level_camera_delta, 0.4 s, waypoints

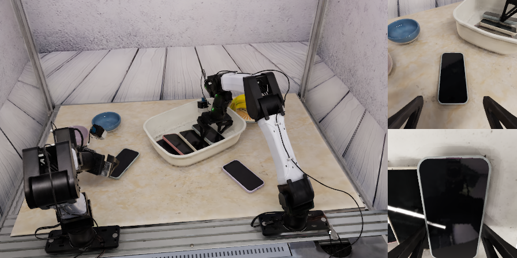R 64 834 1072, -21 98 0, 83 18 52, 75. L -305 776 859, 36 58 73, 90 -2 -43, 86. Camera 865, 0 60 80, 100 1 0

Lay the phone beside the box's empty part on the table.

R540394497507498495460 L500500500500500500501
